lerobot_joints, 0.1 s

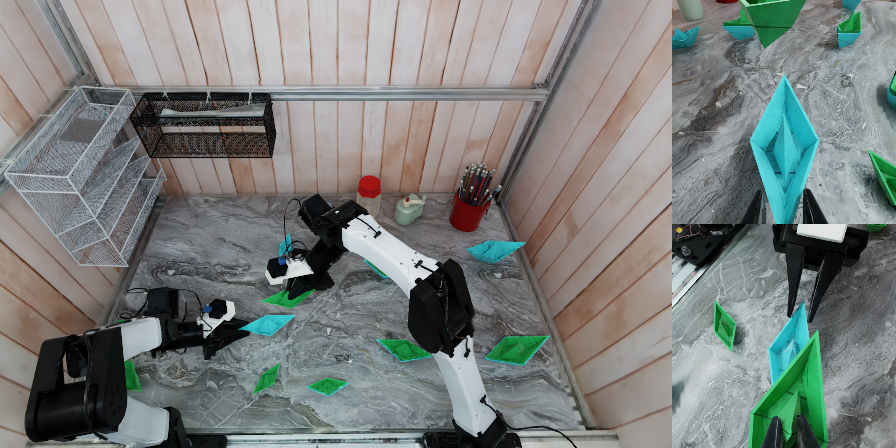R joints 40 125 118 -71 -41 -77, 286 73 165, -32 61 -73, 87 50 3, 11. L joints 11 84 28 -18 67 73, 242 192 75, 27 -89 -38, -96 -29 0, 19. Camera -141 -28 901, 65 0 -76, -1 -100 -1
{"right_j1.pos": 40.1, "right_j2.pos": 125.4, "right_j3.pos": 117.6, "right_j4.pos": -71.1, "right_j5.pos": -40.7, "right_j6.pos": -76.7, "right_grip.pos": 12, "left_j1.pos": 10.6, "left_j2.pos": 84.2, "left_j3.pos": 28.4, "left_j4.pos": -18.2, "left_j5.pos": 66.8, "left_j6.pos": 73.0, "left_grip.pos": 20}

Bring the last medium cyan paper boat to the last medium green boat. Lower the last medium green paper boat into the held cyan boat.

{"right_j1.pos": 42.5, "right_j2.pos": 128.6, "right_j3.pos": 117.4, "right_j4.pos": -69.4, "right_j5.pos": -44.6, "right_j6.pos": -76.9, "right_grip.pos": 9, "left_j1.pos": 10.6, "left_j2.pos": 87.2, "left_j3.pos": 26.9, "left_j4.pos": -14.5, "left_j5.pos": 68.6, "left_j6.pos": 74.5, "left_grip.pos": 17}
